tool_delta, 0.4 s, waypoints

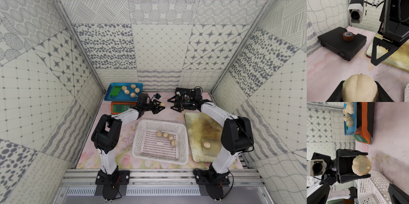R 131 599 468, -92 34 19, 35 94 2, 92. L 71 632 480, 88 32 35, 39 -5 -92, 45. Camera 799, 0 77 63, 100 0 0

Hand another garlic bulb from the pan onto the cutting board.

R506498502501501496501 L519497496500506504495
